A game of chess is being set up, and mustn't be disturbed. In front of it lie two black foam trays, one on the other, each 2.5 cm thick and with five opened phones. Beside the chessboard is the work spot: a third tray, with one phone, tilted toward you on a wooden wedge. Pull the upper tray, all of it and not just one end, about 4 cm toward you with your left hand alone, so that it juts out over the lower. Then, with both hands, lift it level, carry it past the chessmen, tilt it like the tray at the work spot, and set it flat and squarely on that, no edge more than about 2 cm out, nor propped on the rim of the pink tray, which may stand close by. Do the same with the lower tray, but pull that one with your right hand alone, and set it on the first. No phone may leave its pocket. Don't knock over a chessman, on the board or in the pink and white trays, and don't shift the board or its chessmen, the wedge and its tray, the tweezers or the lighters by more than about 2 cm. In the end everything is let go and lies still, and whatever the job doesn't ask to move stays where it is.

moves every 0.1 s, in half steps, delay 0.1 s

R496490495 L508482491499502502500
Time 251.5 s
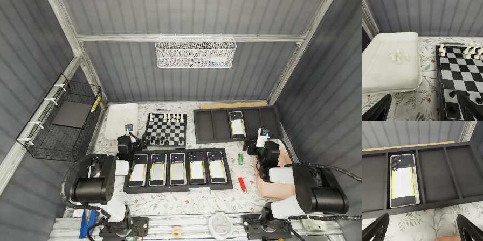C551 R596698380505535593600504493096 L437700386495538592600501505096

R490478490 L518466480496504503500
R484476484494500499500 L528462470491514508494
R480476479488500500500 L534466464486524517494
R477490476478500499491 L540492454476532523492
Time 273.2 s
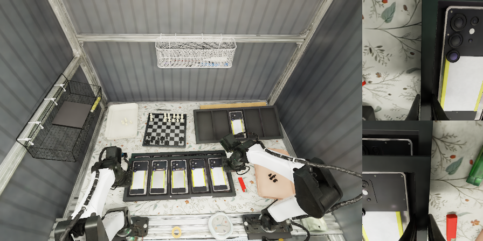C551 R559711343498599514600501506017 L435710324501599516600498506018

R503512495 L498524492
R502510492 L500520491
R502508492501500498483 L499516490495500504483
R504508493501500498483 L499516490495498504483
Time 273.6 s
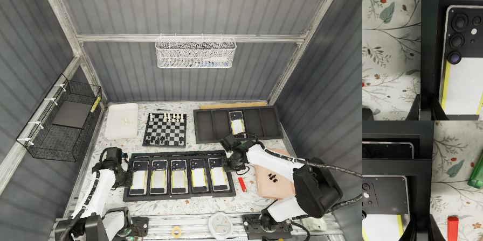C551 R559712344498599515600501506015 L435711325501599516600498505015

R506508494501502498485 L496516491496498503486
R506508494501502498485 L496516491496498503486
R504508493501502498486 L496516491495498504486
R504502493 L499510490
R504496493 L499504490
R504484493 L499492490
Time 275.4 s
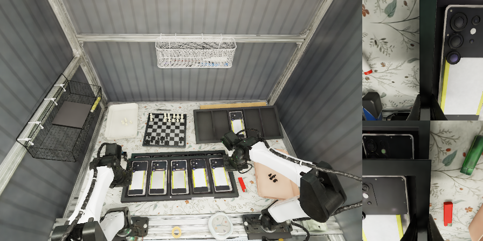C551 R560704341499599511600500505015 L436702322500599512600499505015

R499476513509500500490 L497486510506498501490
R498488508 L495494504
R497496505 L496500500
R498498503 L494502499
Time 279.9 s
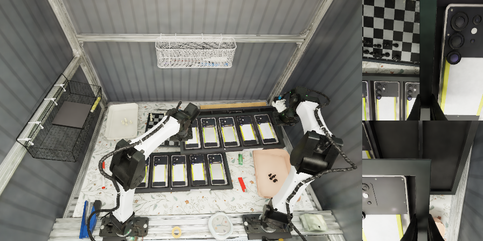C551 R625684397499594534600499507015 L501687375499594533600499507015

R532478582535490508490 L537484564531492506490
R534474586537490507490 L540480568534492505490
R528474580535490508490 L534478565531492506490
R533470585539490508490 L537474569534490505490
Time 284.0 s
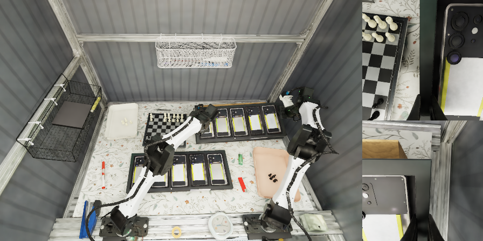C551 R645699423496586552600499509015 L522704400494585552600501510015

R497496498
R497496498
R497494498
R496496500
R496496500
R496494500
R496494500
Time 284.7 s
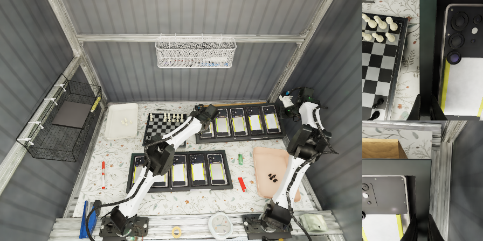C551 R645699423495586551600500509015 L522704400494585552600501509015

R498496499 L501502498
R500496500
R500496500502500501514 L501502498498502499514
R500496500502500501511 L501502498498502499512
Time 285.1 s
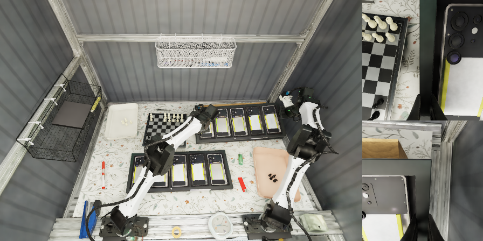C551 R645699423495586551600501509016 L522704400494585552600501509016

R500496500502500501509 L501502498498502499510
L513496498497504494500
R497510498495502493500 L513496498497504494500
R499512497495502493500 L511496497497504494500
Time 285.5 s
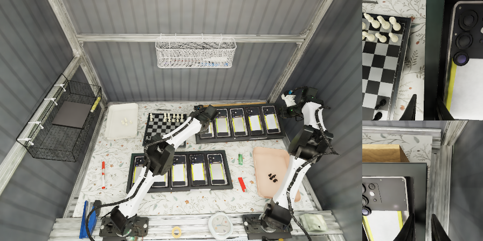C551 R646697423492584554599504510026 L521704401492585552599503510027

R502512497495504493500 L511494497498502495500
R502510497495502493500 L511494497498502495500
R501508498496502495500 L511494497
L510494499
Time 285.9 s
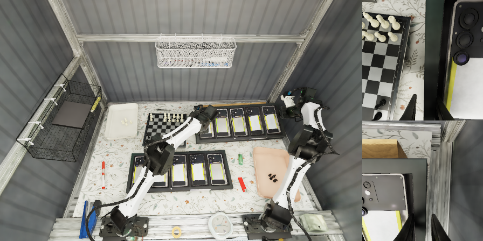C551 R646698422494585552600502509026 L521705400493586551599503510027

L509494500
L509494500
L506496501
hold
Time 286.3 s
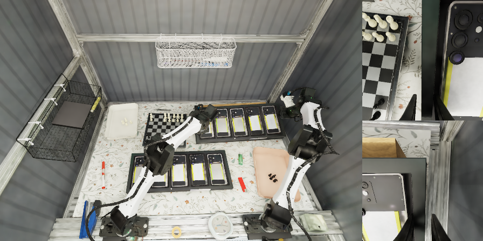C551 R647698422495586551600501508026 L522704400494586551600501509027

hold
L501504498
L501504498
L501504498
L501504498
hold
L501504498
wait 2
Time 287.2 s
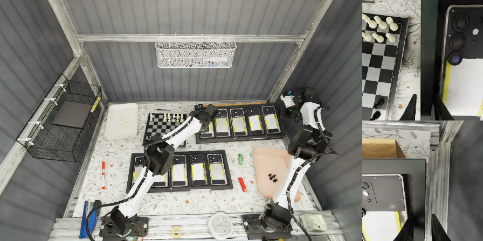C551 R647698423495586552600500508026 L522703401494586551600501509027

hold
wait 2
R498500499 L497502498
R497498498 L494498499
R497488494 L495484493
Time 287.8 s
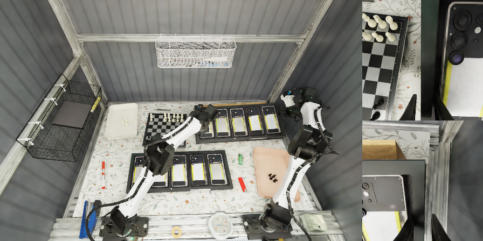C551 R647698423495585552600500508026 L521705400494586551600502509027

R498478487 L499466490
R499458481 L500442484
R500438475 L498422478
R496416466 L499410474
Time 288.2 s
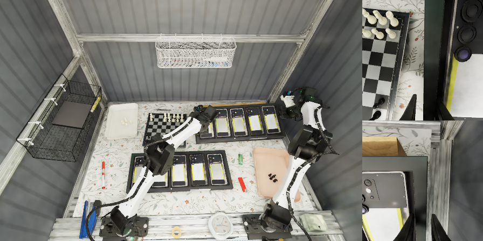C551 R646696421494586550600502508026 L521705399493587549600503509027

R490408457 L499400474
R470426447502490497500 L490400469505500496500
R450454438496482495500 L480408466
R435486431491476495500 L471416461
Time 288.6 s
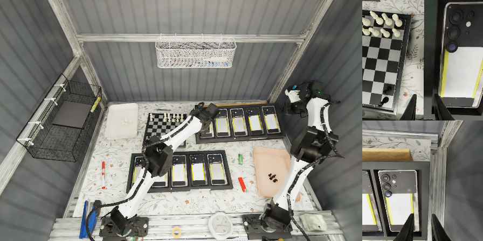C551 R643681414496585552600499510026 L521696395494587550600502509027

R431508438491474492500 L462440453498500499500
R420520446491470492500 L458458453
R418520454494470490500 L455470454495500497500
R447512472499476490500 L471472470
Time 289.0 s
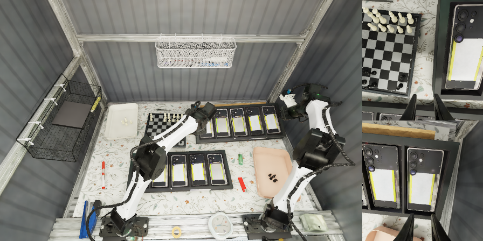C551 R630682404490588546598500522026 L514692387492588547599505509027

R452512471500478488500 L477470476499502493500
R452512466500478488500 L470476476499500493500
R435522452495476488500 L454482467498500495500
R451516465497480489500 L463476479499500493500
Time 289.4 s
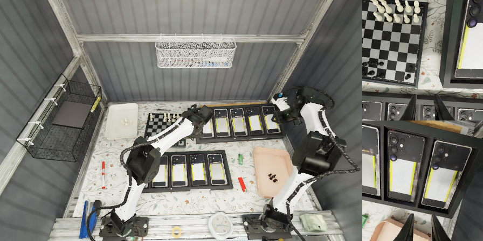C551 R621683398487589544595498532026 L509693381492590544600505508027

R451514468498480487500 L464474482502500492500
R452518464496478486500 L465476480502502492500
R436526450492476486500 L456484468498502495500
R451522461493480487500 L468480480498502495500
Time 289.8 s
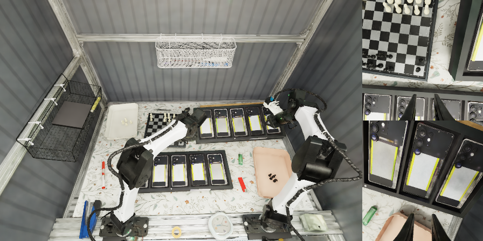C551 R611683393486590541591495542026 L502693376493591542599504509027

R453522462495480488500 L470480481499502493500
R453524457495480488500 L464484478498504495500
R440530448492478486500 L453490465496504495500
R452524459492480489500 L465484476
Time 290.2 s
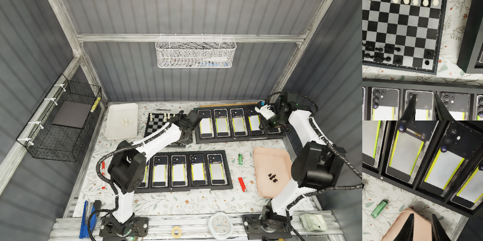C551 R601684386485591538586493551026 L496693372493592539600503509027

R454522460495480488500 L469482478500504496500
R452526455492480489500 L467486477498504495500
R440532443489478487500 L454492467497504498500
R453526457491482488500 L464488478
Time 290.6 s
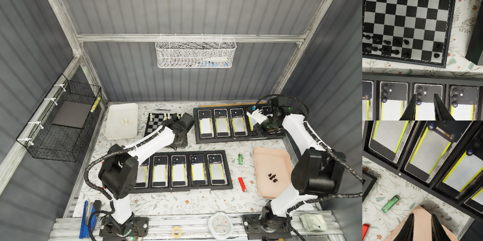C551 R591684381484592536579490560026 L491693367494593537600503509027

R457528455491482488500 L465488476497502496500
R454532447489482487500 L465492473497504496500
R441536437487478486500 L454496463495502497500
R455530449488484489500 L465492473
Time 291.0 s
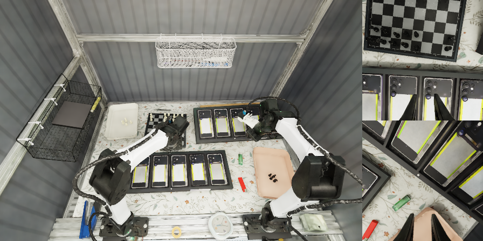C551 R581685375484593533572488569026 L484694363494593535600503509027

R459530450488486489500 L468490475497504496500
R457532446486486488500 L464494470495504497500
R445536435486482485500 L454500463492504498500
R460532445486486488500 L466496471495504497500
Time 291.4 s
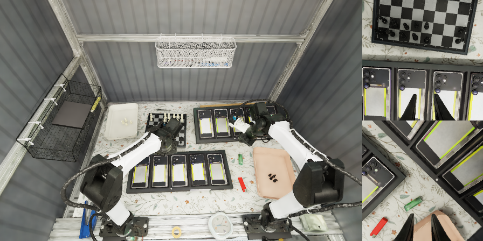C551 R570686369483594529563487576026 L479694358495594533600502509027

R464532445486488488500 L465496469495504497500
R461534443487488486500 L462498465494504499500
R449536435486484485500 L452500459492504498500
R464532445487488486500 L465498469494504499500
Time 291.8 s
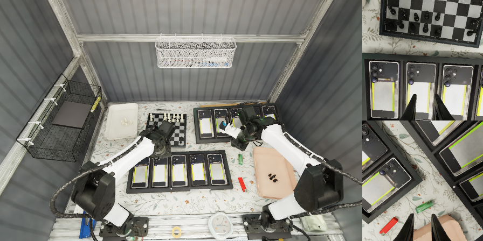C551 R560687363483595526555487583026 L473695354496595531600501509027

R469532448487490486500 L464500466494504499500
R464532445486488483500 L463502463491506500500
R451534436486484483500 L452506455491504500500
R466534446486488485500 L464500466494504499500
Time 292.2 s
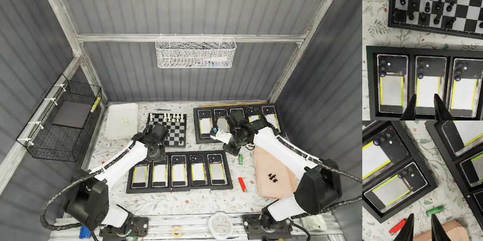C551 R550688356484596522546488588026 L467696349496596529600501509027

R471536454486490483504 L465502464491506500500
R465538453487488481500 L464504462491506500500
R450538447486482481500 L453506453488506500500
R463534459489486482500 L465504460491506500500
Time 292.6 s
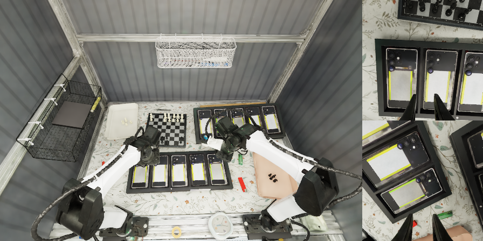C551 R541690348485597517536489593029 L461696345497596527600501509027

R465530464489488482500 L464502462491506500504
R461530460489488482500 L463506459489506499500
R447532452490484481500 L454508451487504499500
R463532459489488482500 L467506461489506499500
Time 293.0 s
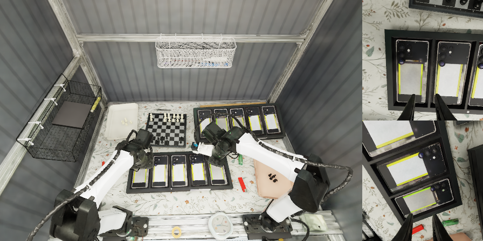C551 R531691342486598513527491596029 L454697340497597525600501509030

R469532462490488481500 L470506460489508499500
R463530461490486481500 L464508457489508499500
R450532454491482479500 L457508450488506498500
R465532460492486482500 L468504459489506499500
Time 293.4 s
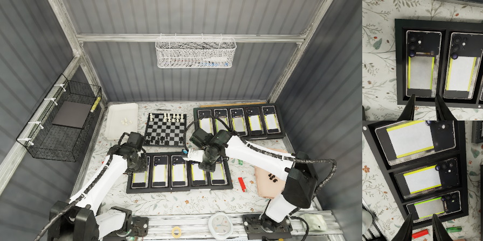C551 R521691336488599510517492598029 L448698335497597522600501509030

R470534460491488479500 L472508459489508499500
R465534460491486479500 L472514457488508498500
R450534454491482479500 L461520451488508498500
R468536459491484479500 L474514460489508499500
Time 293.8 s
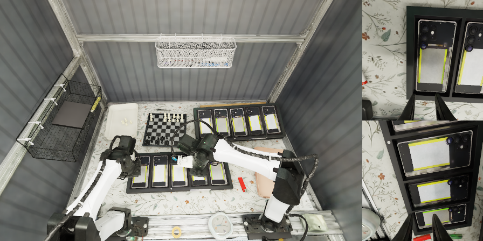C551 R511692330490599507508494599029 L442699331497598519600501510030

R474544460492484477500 L482516467492510498500
R472550459490484476500 L486520472492510498500
R465554460490482476500 L482524471492506498500
R472564459493486480500 L486524476495506497500
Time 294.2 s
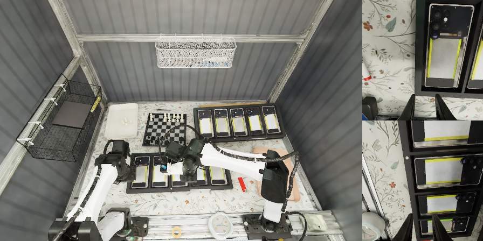C551 R502695324493600504499496600029 L438703326497599515600502508030

R490566469494492483500 L488524484499506497500
R498564478494498485500 L491522488499506497500
R501558487496500486500 L495516493500506496500
R504562489496500486500 L497512496
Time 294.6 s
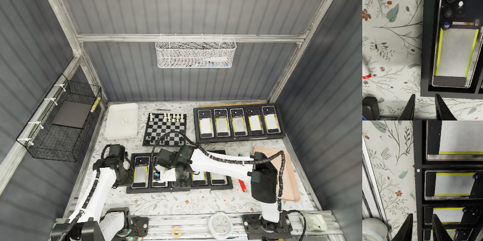C551 R499699321495600503495496600029 L436707324497599514600502507030

R507560488496498486500 L500512496
R510560490496498486500 L500512496
R513562489494498485500 L500510496
R517566486495500484500 L502508497
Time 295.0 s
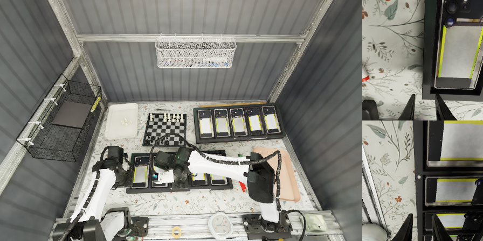C551 R497701321494600504495496600029 L435709323497599514600502506030

R517566486495500484500 L502510497
R518564485495500484500 L500508496
R519556487495498484500 L502506497
R521550491495498484500 L502502497
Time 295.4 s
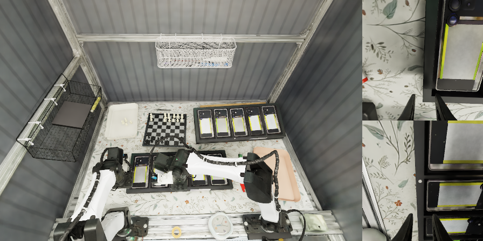C551 R496704320494600503496496600029 L434710323497599515600502506030

R524548490495498484500 L504500497
R524546490495498484500 L505500496
R524546490495498484500 L505500496
R521540491496498486500 L503500495
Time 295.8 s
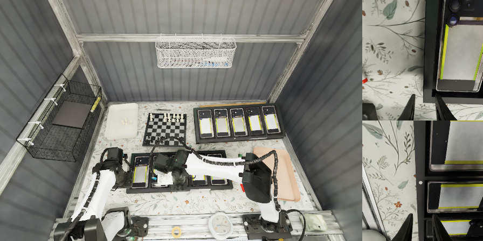C551 R497707320497600502496497600029 L435710323498599515600501506030

R515524494498498492500 L502502497
R506508497 L500502496
R500498500 L502502497
L500502496
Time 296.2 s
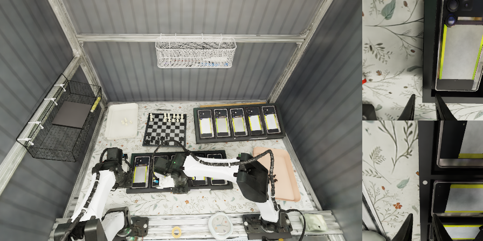C551 R499710319501600501495499600029 L435710323499599515600500505030

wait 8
R500508504499502497500
R500520509498502495500
R500530509498502492500
R498536508498502492500
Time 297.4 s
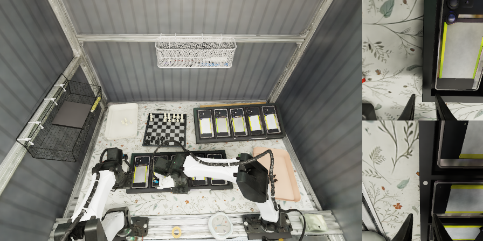C551 R499712318502600500495500600029 L435710323499599515600500505030

R495532509498502492500
R492522509
R490512510
R491506511
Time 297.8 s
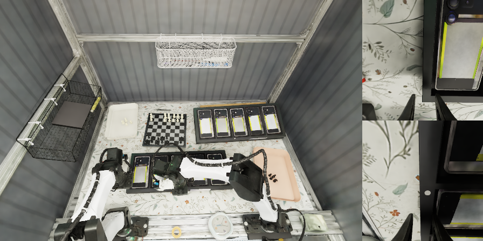C551 R499716318506600499495501600029 L435710323499599515600500505030

R492504507503502506488
R493504505505500512488
R496508503503500511493
R497500498501500510500
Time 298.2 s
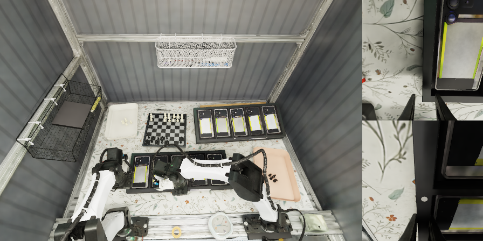C551 R499718319503600502495498600018 L435710323499599515600500505030

R494498499499500506500
R496504500
R497502501
R496500503
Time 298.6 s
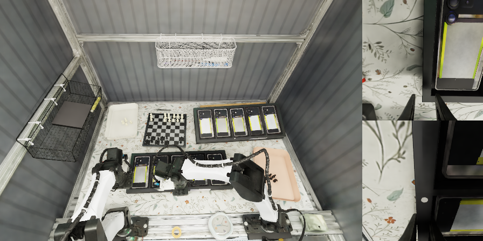C551 R499718319502600502495498600018 L435710323499599515600500505030

R496500503498500503482
R496500503498500503482
R497502501498500503485
R497502501498500503485
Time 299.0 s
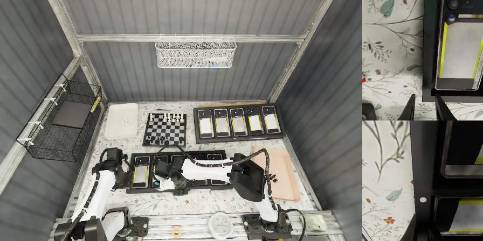C551 R499718319502600502495498600015 L435710323499599515600500505030

R497502501498500503485
R487476502500500509490
R477452503502498513490
R473442492505498516490
R467432481504498521490
R468434464504498521490
R469436446503498520490
R469436441503498520490
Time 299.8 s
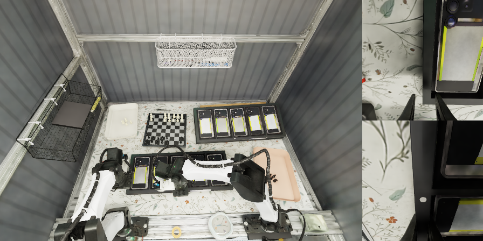C551 R499718316502600501493499600015 L435710323499599515600500505030

R469438446504500521490
R471440465505502519490
R471444482506504517490
R480464495505506512490
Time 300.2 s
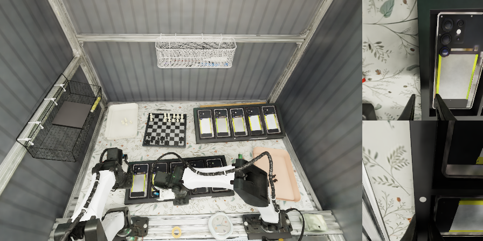C551 R499718309502600500491500600015 L435710323499599515600500505030

R490480501503506506490
R496490503503508504490
R496492503503508504490
R496490503503506504514
R496490503503506504511
R496490503503506504509
